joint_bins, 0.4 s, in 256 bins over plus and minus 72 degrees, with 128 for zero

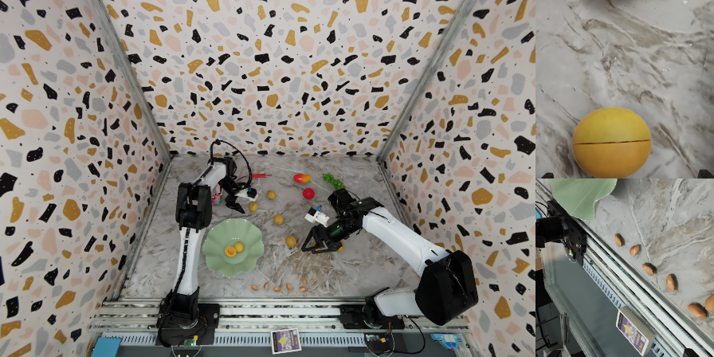R joints 23 80 59 -66 -50 8, 165 -95 164, -26 72 -65, 19 -62 -76, 64. L joints -10 142 119 -76 34 109, 425 138 39, -20 -55 -81, -90 43 -7, 77. Camera -137 54 876, 65 -1 -76, 0 -100 1

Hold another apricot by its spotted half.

128 128 128 128 128 128 181 126 128 122 136 128 125 217
